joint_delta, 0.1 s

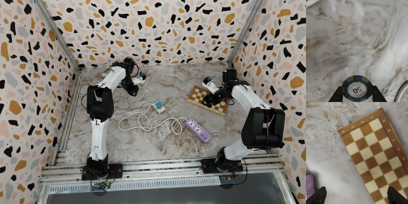R joints -7 88 62 -44 -16 -35, 343 -296 110, 36 23 -90, 53 -85 -1, 88. L joints -17 132 116 -68 6 37, 451 152 64, 7 -13 -99, -81 -59 2, 40. Camera -155 40 879, 54 -1 -84, -5 -100 -2

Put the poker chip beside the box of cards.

R500500500500500500499 L450459490484490448490
